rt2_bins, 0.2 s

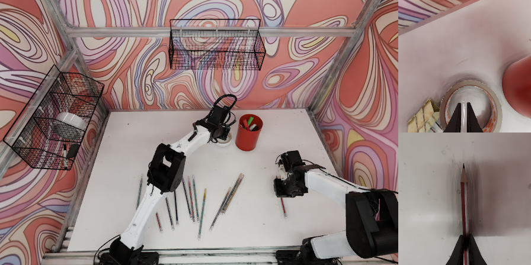R 248 -276 22, 18 1 -98, -2 -100 -1, 5. L 553 -52 60, 59 -32 -74, -48 -88 0, 8. Camera -117 64 875, 63 -1 -78, -1 -100 0

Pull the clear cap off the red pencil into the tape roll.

0 128 128 129 128 128 128 205 128 128 128 128 128 128 255
